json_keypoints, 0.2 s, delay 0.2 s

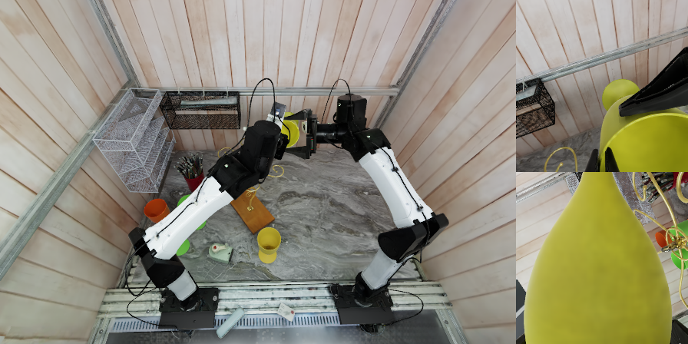R 366 -29 458, 21 96 -20, -44 -8 -89, 90. L 368 12 477, 95 -27 -18, -30 -94 -19, 4. Camera -124 66 882, 63 -1 -78, -2 -100 0
{"right": {"points": [341.1, -144.4, 481.8, 391.0, -24.8, 507.5, 342.0, -34.1, 409.1]}, "left": {"points": [253.9, 44.2, 498.4, 364.0, 1.3, 474.3, 371.1, 23.4, 478.7]}}

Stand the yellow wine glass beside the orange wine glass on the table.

{"right": {"points": [338.8, -152.6, 475.9, 389.8, -32.5, 498.3, 335.9, -43.6, 400.8]}, "left": {"points": [251.7, 43.0, 495.1, 360.3, -0.8, 467.0, 367.1, 17.3, 472.0]}}
